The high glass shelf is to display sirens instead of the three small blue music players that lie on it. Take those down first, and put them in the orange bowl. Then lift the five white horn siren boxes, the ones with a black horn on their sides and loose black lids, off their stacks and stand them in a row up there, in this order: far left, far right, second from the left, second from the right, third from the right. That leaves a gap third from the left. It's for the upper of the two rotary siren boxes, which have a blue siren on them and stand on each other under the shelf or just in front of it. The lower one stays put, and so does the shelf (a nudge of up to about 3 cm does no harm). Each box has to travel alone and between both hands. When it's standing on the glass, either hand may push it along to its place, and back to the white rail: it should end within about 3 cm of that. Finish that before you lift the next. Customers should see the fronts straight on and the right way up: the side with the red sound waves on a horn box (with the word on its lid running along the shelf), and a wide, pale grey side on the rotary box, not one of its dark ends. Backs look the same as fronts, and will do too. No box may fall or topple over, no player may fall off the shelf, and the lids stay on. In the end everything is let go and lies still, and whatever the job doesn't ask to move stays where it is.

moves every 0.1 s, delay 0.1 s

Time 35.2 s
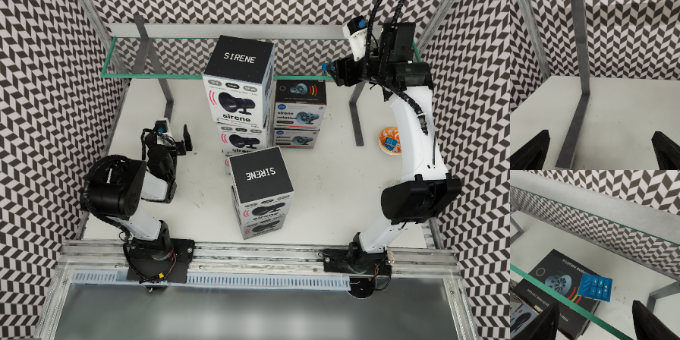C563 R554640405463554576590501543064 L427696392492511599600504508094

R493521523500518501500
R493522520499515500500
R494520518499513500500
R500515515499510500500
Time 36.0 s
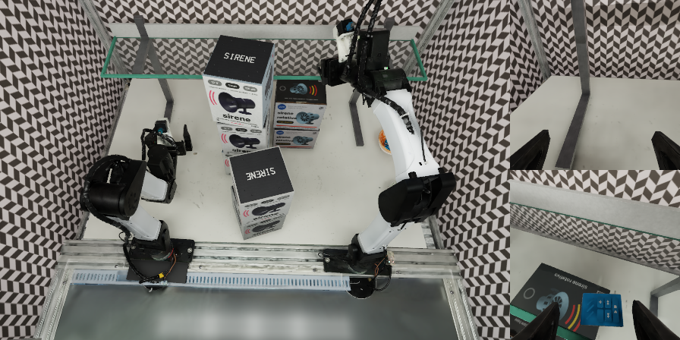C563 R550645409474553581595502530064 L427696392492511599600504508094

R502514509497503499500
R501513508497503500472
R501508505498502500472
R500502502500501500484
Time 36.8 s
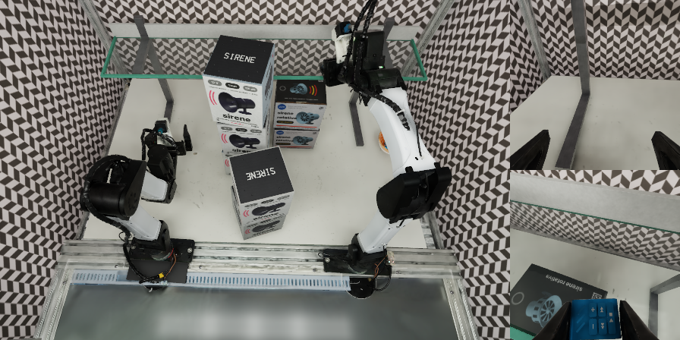C563 R551648412477555580596502527040 L427696392492511599600504508094

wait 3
R501495494498500500500
R501491489497500499500
R503483485
R506475482499501500500
R515473475499504500500
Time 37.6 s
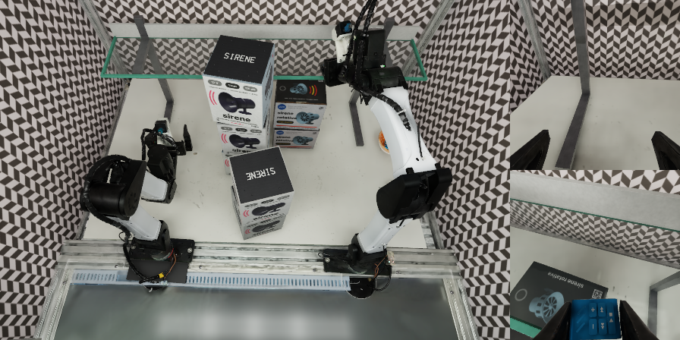C563 R551646410477556579596502527040 L427696392492511599600504508094

R524476468499507500500
R535476460500509501500
R542475456501511501500
R547490457499513501500
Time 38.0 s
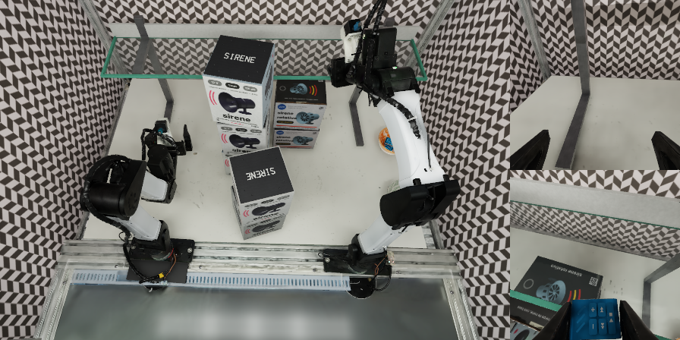C563 R558640401482556581598503520040 L427696392492511599600504508094

R546503461497513501500
R548525465493514501500
R551537467492514502500
R553545470492515502500
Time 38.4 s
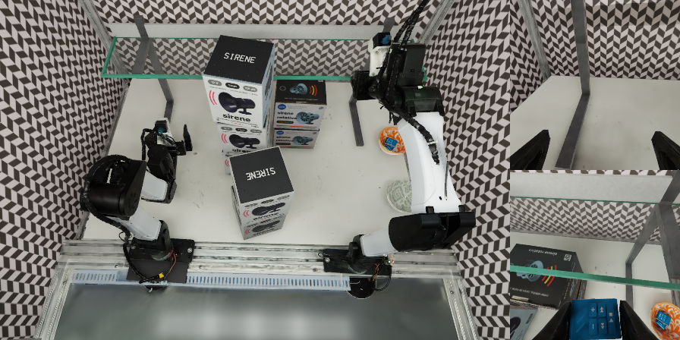C563 R571644391491559580600504508040 L427696392492511599600504508094

R551546474494515502500
R548544480496514501500
R547544483497513501500
R547544488497513501500
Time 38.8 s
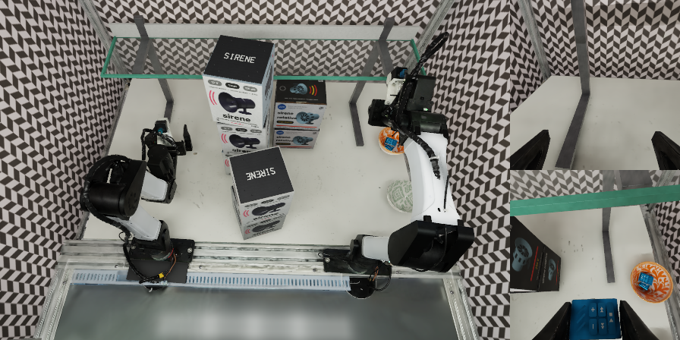C563 R590667381506570571599505486040 L427696392492511599600504508094

R548546491496513501500
R546544498496513500500
R545545504494512500500
R542545513492511500500
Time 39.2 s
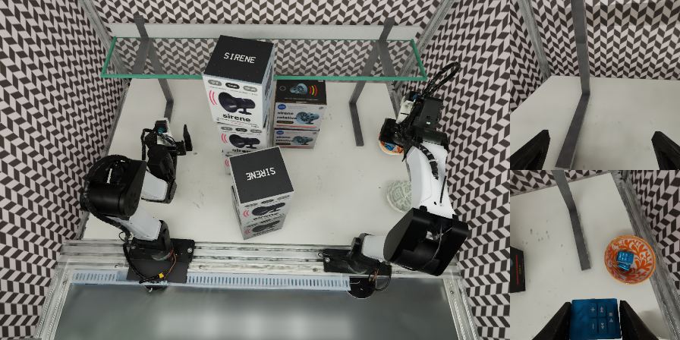C563 R605684377515576563595505470040 L427696392492511599600504508094

R542544519491511500500
R537535521493509500500
R534524523495508499500
R528508522499506498500
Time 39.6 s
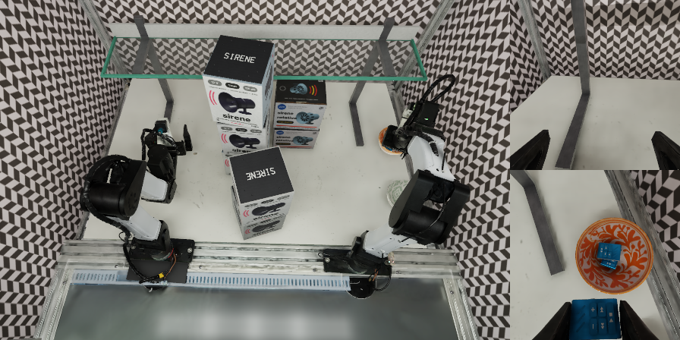C563 R615702381518585550592503461040 L427696392492511599600504508094

R523501520501505498500
R516496512501504498500
R511495507501503499500
R508493504
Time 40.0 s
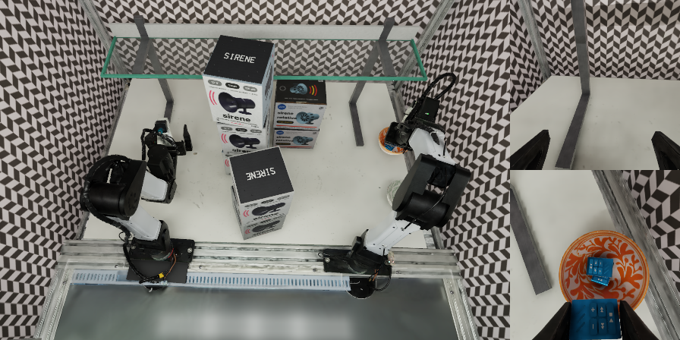C563 R619704386521585549591502458040 L427696392492511599600504508094

R507492503
R507493503
R507493503
R506495501
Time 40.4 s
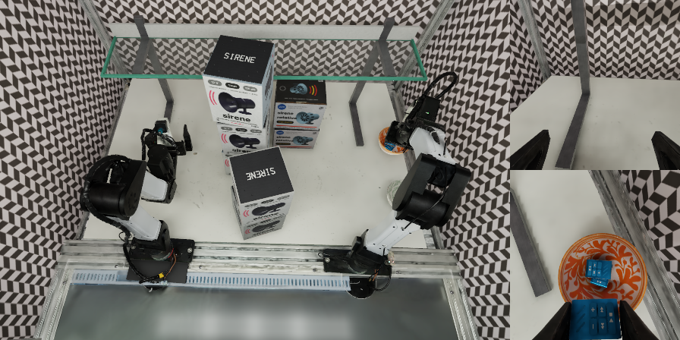C563 R620703386522584550591502458040 L427696392492511599600504508094

R503498499
R500501498
R499502498
R499502498
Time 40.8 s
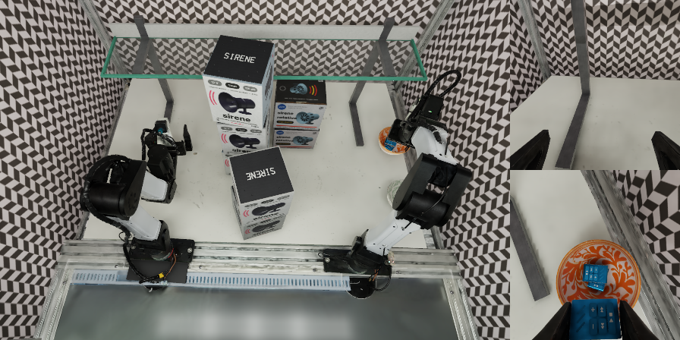C563 R621702387522584550590502457040 L427696392492511599600504508094

R499501499
hold
hold
hold
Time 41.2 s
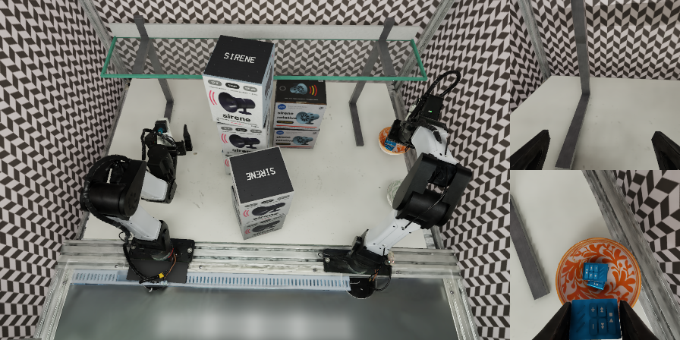C563 R621702386522584549590501457040 L427696392492511599600504508094

R504504507501500499500
R508508515
R513513524503500499500
R517513530504500498500
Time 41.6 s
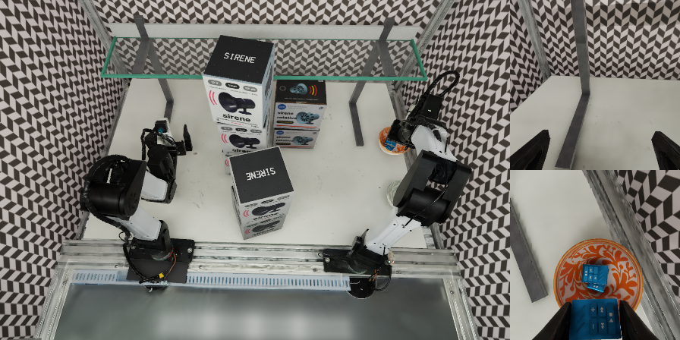C563 R622706389522585548590501457040 L427696392492511599600504508094

R514515524505500498500
R510517517505500498500
R504519508503500499500
R501524502501500500500
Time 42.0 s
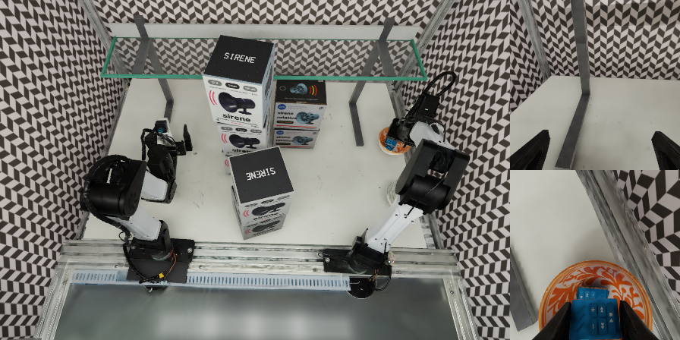C563 R626711394523584549590501456040 L427696392492511599600504508094

R499521498
R499515498
R499507499501500500514
R500504500501500499512
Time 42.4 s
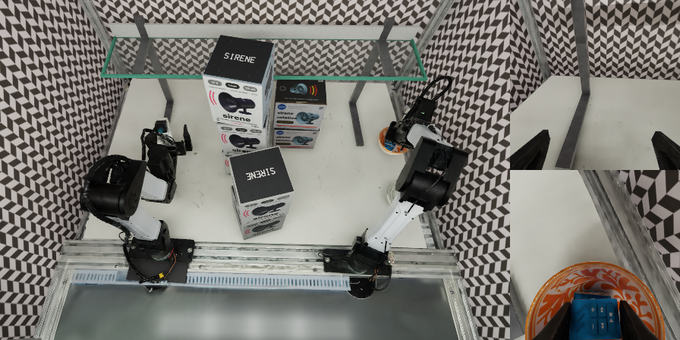C563 R626715394522585549590501456044 L427696392492511599600504508094

R499505499501500500508
R499506498
R499505498
R499503499
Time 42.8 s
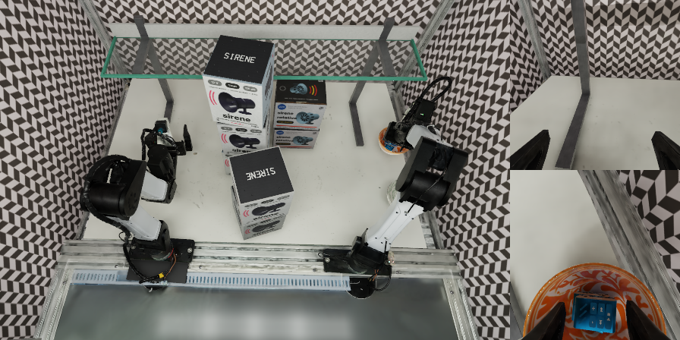C563 R626716394523584549590501456052 L427696392492511599600504508094

hold
hold
hold
hold
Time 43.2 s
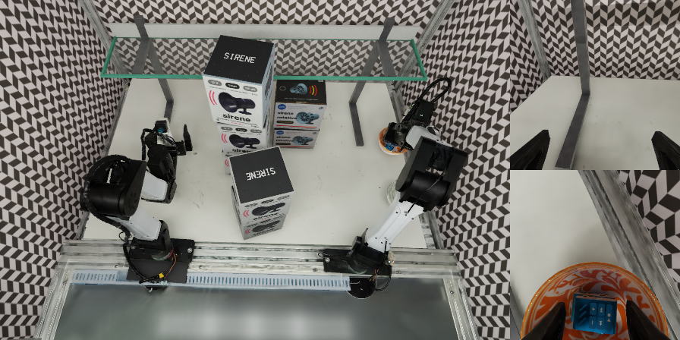C563 R626716394523584549590501456052 L427696392492511599600504508094

R498493496498500501500
R497487493496500501500
R499473497499499499500 L502500500500501502500
R502456505503497496500 L503501500499502503500
R496449507507493491500 L507496499500505507500
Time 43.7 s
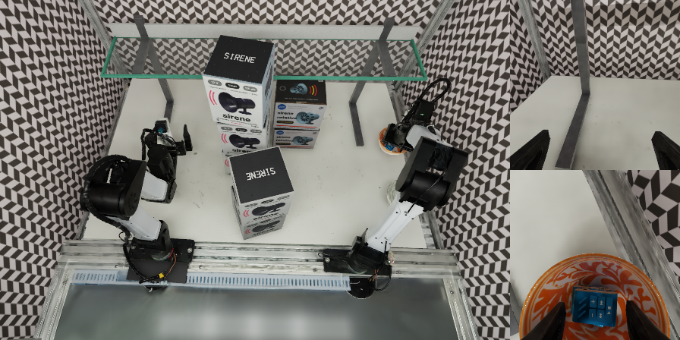C563 R625715393522586547590501456052 L427696392492511599600504508094

R489447505510489488500 L510492499500508511500
R473450497511483483500 L516482497503512516500
R461456491511478480500 L519473495505515520500
R450456488512474477460 L522467494507517523482
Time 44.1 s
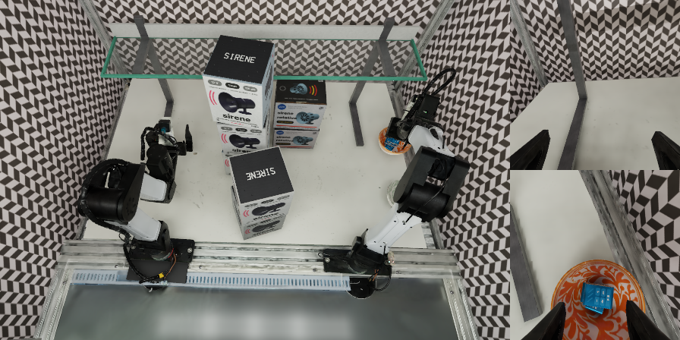C563 R619703391525579557594494467052 L431692392500507600599515499094

R448450489515473475460 L524466493507518525482
R448445491517472473466 L524467493507518526490
R448443492518472473486 L525467493508518526500
R448442493519472472500 L525466494509518526500
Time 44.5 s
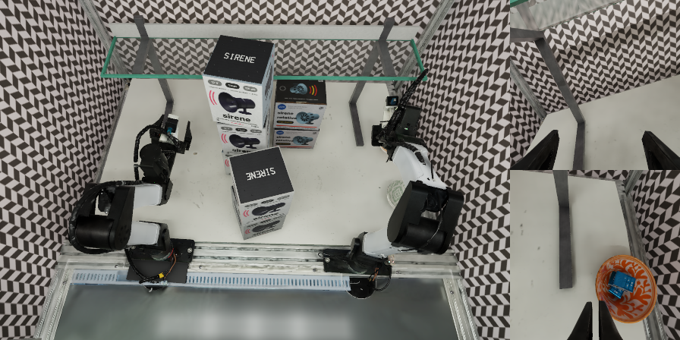C563 R600691386521565573597475494000 L438680389516498599592538486077

R448443492519473472500 L525466493509518526500
R447443491519473472500 L525466492509518526500
R447443491519474473500 L526465490510518526500
R446443490520474473500 L526466489510518526500
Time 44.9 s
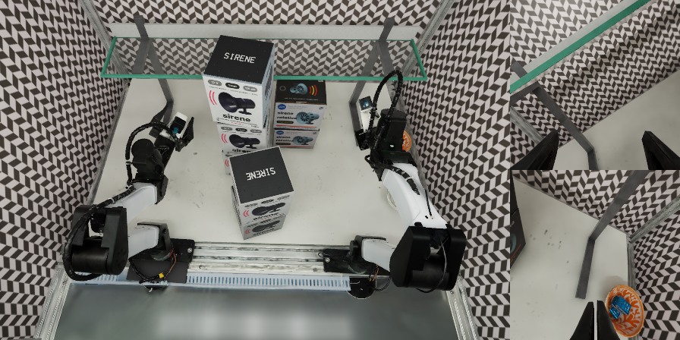C563 R582676383511546588586451515000 L444668386533491594577560479077

R446444488520475473500 L526468489509517526500
R445444487521475473500 L525469488509517526500
R445444486522475474500 L524469487510517526500
R445444485522476474500 L523471486510517526500
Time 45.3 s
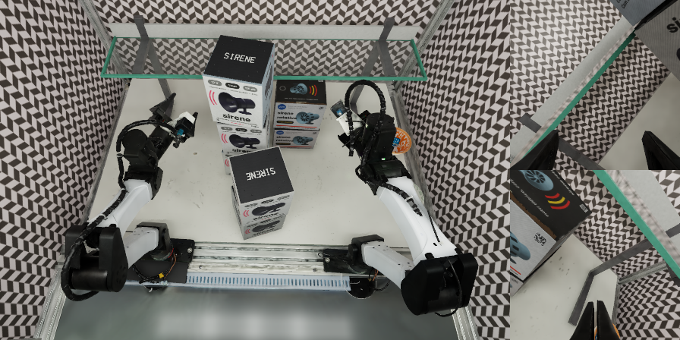C563 R565663380495531595568431526000 L450657383548489587560577477077

R444442484523476474500 L523471486510517525500
R443438482525476475500 L524471485510516525500
R443432481527476476500 L523471485510516525500
R443431480527476478500 L523471486511515524500
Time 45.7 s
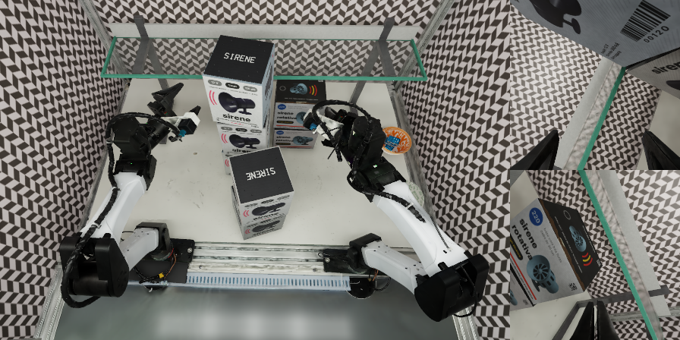C563 R542651375471518594537411528000 L457644379565491575533593482077

R443434480527476479500 L522473487511515523500
R446441482525478481500 L522477490509514520500
R447449483523479482500 L522481493507513519500
R453454484520482485500 L521485496506512516500
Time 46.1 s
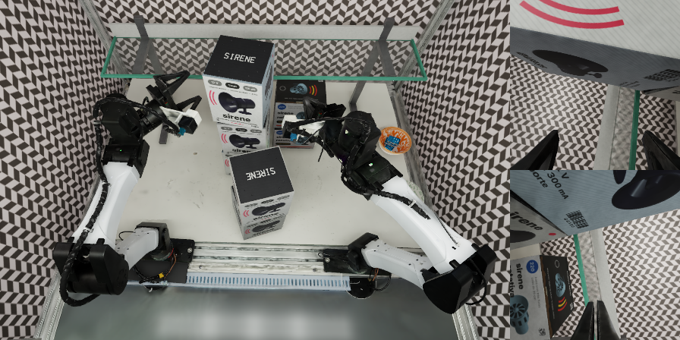C563 R525636370451507587513402515000 L462632377575494566512599494077

R459456485519484488500 L519486497505510514500
R469461487516488492500 L515491499503508510500
R477467489513490494500 L512493499502506508500
R486474491509494497500 L507498498500504505500
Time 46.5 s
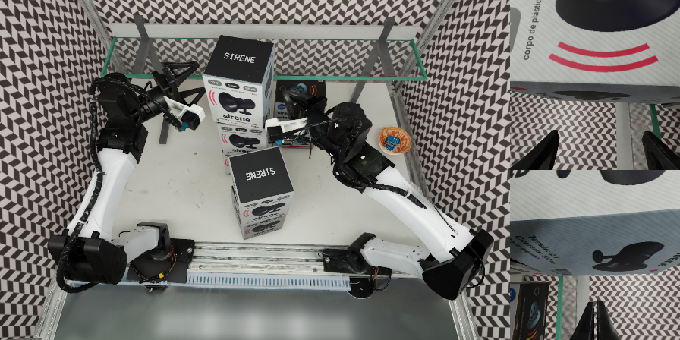C563 R513629368440503580500400504000 L466627377581498559501600502077

R492478493507496499500 L505501498499503503500
R496482493505497500500 L504502498498502501500
R497484494504498501500 L503501498
R498484495504498501500 L503501498
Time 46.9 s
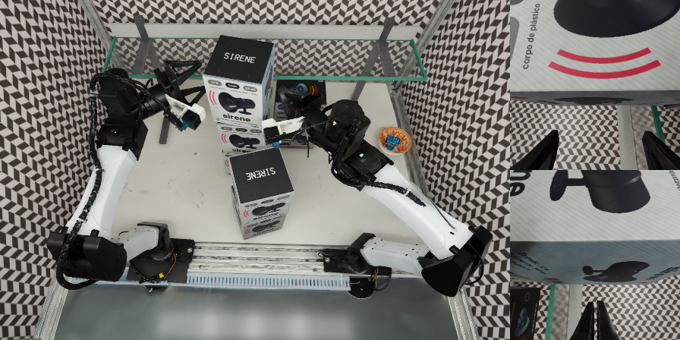C563 R512628368439502579498400501000 L467627377581499558499600502077

R498484495504498501500 L502501499
R499486496503498501500 L502500499
R499492497
R499498498
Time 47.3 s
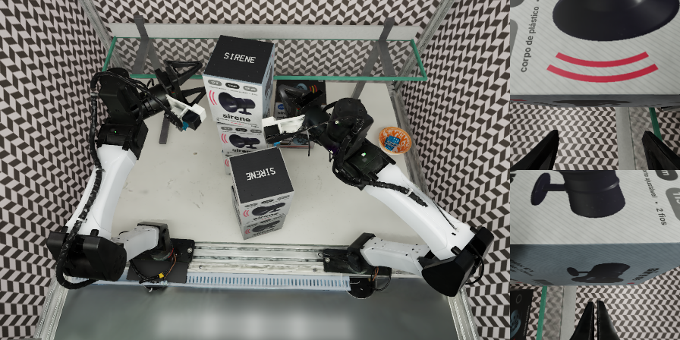C563 R512623367438499578499400498000 L467627377582500557499600501077

hold
hold
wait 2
R494500502 L505499500
R488500504500501501500 L511499500501499500500
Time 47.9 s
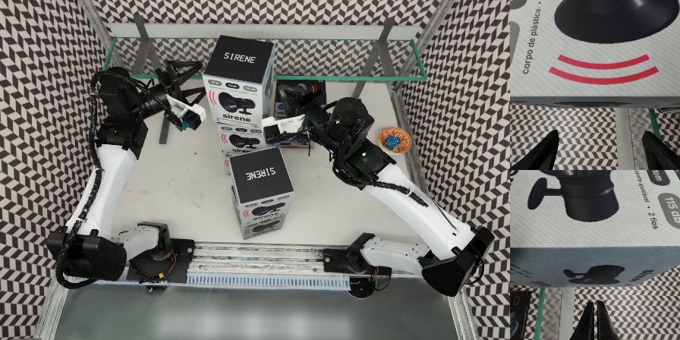C563 R511623366437499578499400498000 L468627376582501557499600500077

R485500505 L512500500
R488499506 L510500501
R491496505501502501500 L507500501500498500500
R492492504502501502500 L507500499500499500500
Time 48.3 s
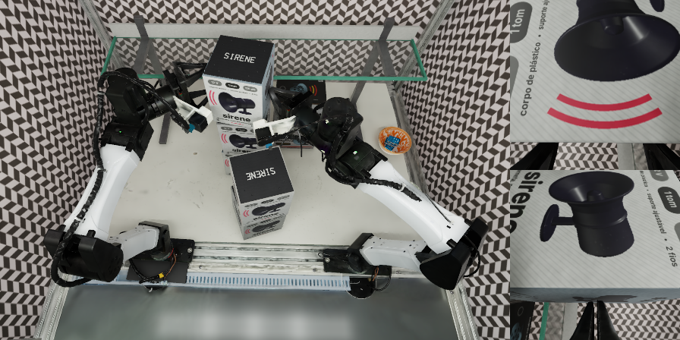C563 R506626367435502576497400500000 L473627375584501555499600501077

R487494500502497502500 L511500493501504500500
R480499495501493501500 L517500486501509500500
R475501491501490501500 L521498479501513500500
R470502488501487501500 L525497474502517501500
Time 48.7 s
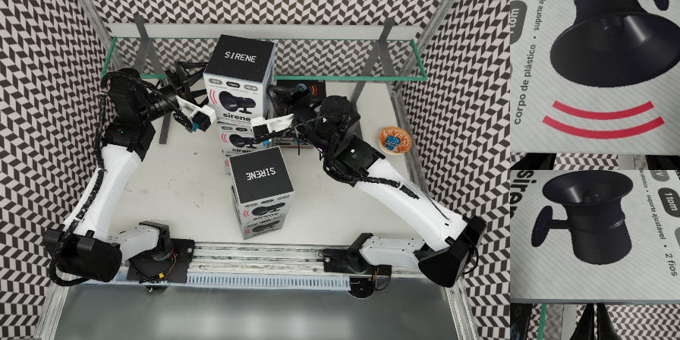C563 R505625368437501577497400499000 L473627375582501557499600501077

R471492487502487502500 L524488472503517500500
R472481486504487503500 L523480471504517500500
R473471485505486504500 L523469470506517500500
R473464484506486505500 L524461469508518499500
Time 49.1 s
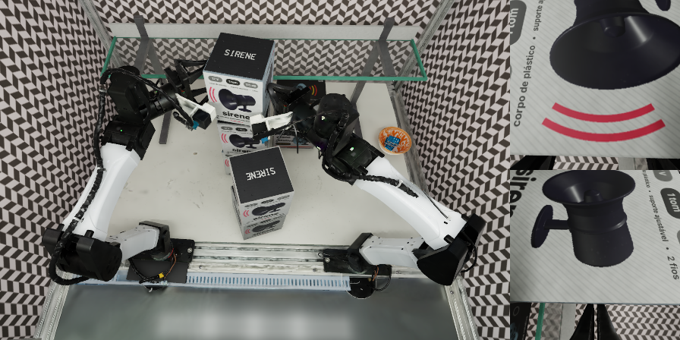C563 R505622368438501578497400499000 L473624376581501558499600500077

R473471483505486505500 L524468469508518499500
R473484484503486503500 L524481470506518500500
R472496485502486501500 L524494471503518500500
R472500485501486501500 L523497472503517501500
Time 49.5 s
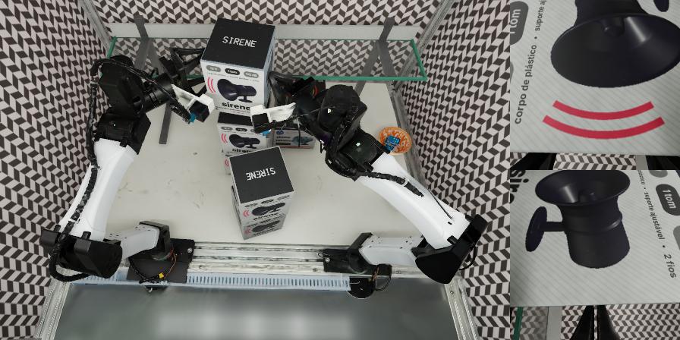C563 R505615368438496578500400496000 L473617375582499558499600503077

R472498485502486501500 L523495472503517500500
R472498485502486502500 L523495472504518500500
R472497485502486502500 L523494472504517500500
R472497485502486502500 L523494472504517500500
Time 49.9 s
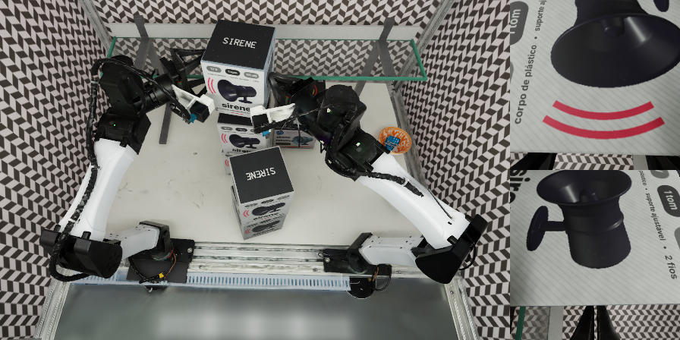C563 R505616368438497578500400496000 L473618375582499558499600503077

R470493487502485501500 L523489473503518500500
R467488489502484501500 L522485474502518501500
R462480494503484502500 L518475478503518500500
R457475498505482502500 L515470481505519500500
R449479505505481502500 L509473489506519501500
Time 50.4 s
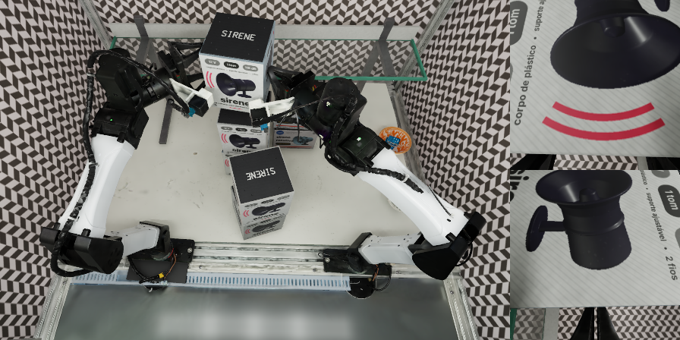C563 R504610371438495579501400495000 L471612378580499560499600503077

R444484511505480502500 L506478494505519501500
R436494519505478501500 L500488503505519502500
R430500525505477501500 L497494509505518502500
R426505527506476501500 L495500513505518502500
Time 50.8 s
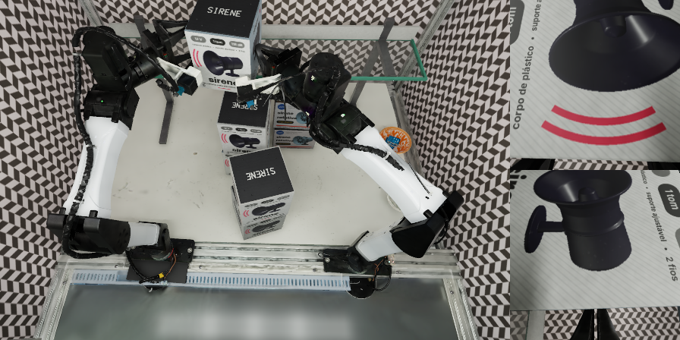C563 R495607384437495578500400493000 L462609390577499564498600503077

R424505526507475502500 L496500514506518502500
R425504522508475503500 L500500510507519502500
R426501518510474504500 L504498506509519502500
R430501512510475505500 L510497502509521502500
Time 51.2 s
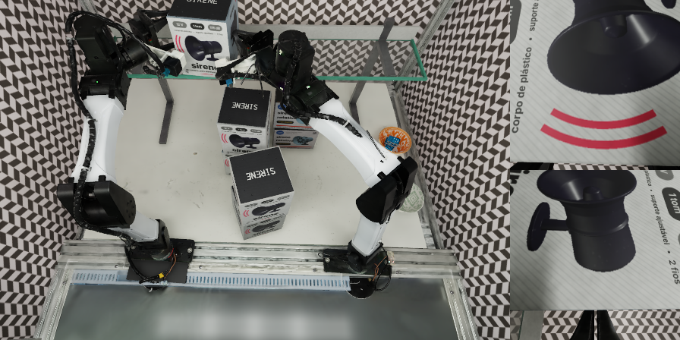C563 R482614403433496575499400494000 L449616407571502570498600499077

R433501507510476505500 L515498500509522502500
R438501499510477505500 L522496499509524502500
R440502492509478504500 L525495500510524502500
R445501482509478503500 L531494496510525502500
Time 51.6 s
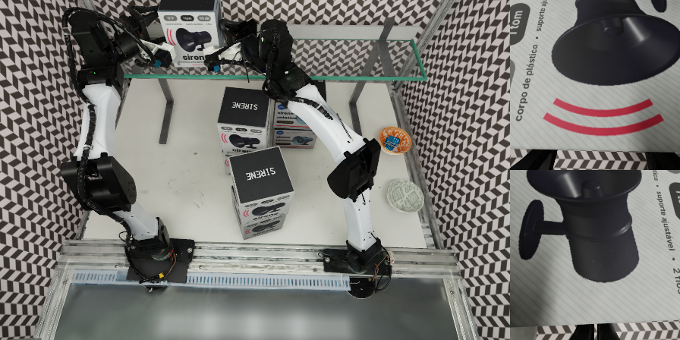C563 R474618418432492573501400490000 L441620418570502572498600499077

R448500476509477503500 L534493492511524503500
R452505469507477502500 L537501484509524502500
R454508464506477501500 L539507480508523502500
R454512462504477500500 L539511477506522502500
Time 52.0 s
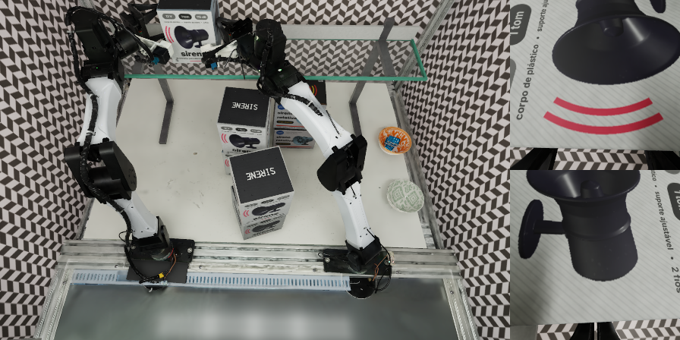C563 R473621422432490573501401488000 L439623423571499570498600503077

R455517462503478499500 L539515476503522501500
R459521465501480498500 L537515479501520501500
R463525469499482498500 L534515482500518500500
R474517477498486498500 L525511486500514500500
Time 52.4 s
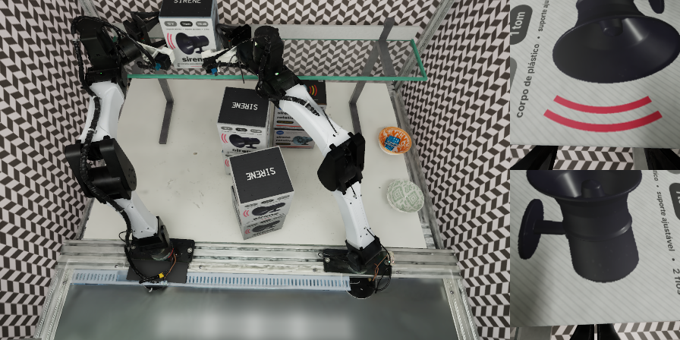C563 R472627423432491573501401488000 L439629424571500571498600502077

R484514485497490497500 L516511490498511499500
R495504491498493498500 L507507492497508499500
R506495496499496499500 L498503495497506499500
R508496492499497498500 L495502492498505500500
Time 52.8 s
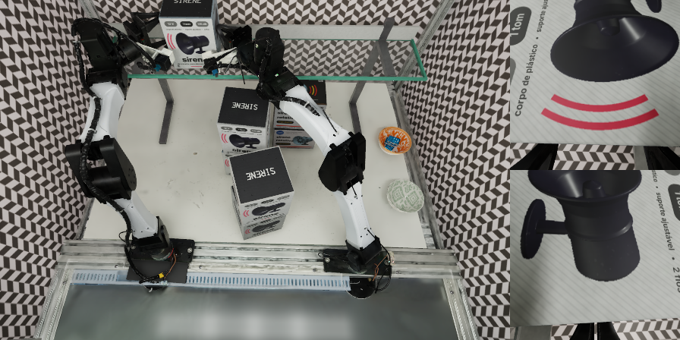C563 R472627423431490572501401487000 L439629423572500569498600502077

R510496488498498498500 L493501489498504500500
R509495488 L494502491
R508492492 L496501493
R507492495 L496500495
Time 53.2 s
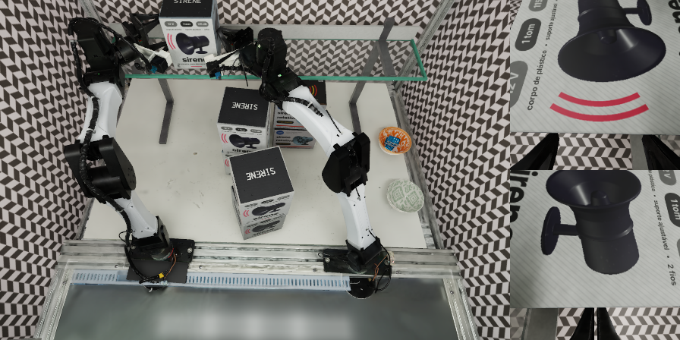C563 R473627421429492570500401489000 L438629421575501566498600501077

R506496497 L496500496
R505497498 L495500497
R506495498 L495499497
R505494498 L496499497
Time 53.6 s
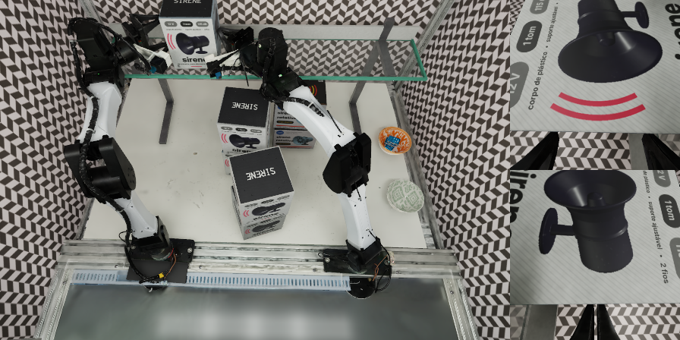C563 R473627421429493570500401489000 L438629421575501566498600501077

R504496498 L498499497
R502498499 L500499497
R501502501 L500499497
R500503502
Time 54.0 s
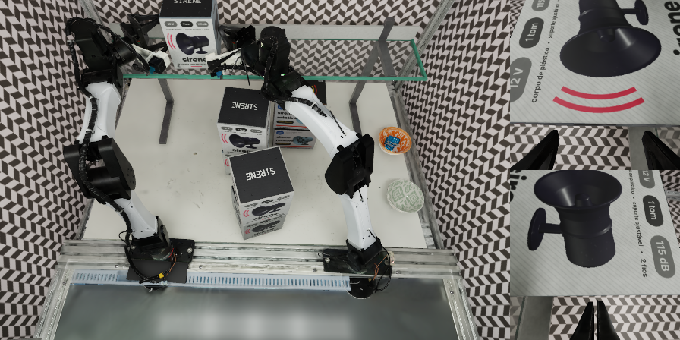C563 R474625419429492570500401489000 L437629420575501566498600501077

R500504502
R499503501
R499503501
R499503501
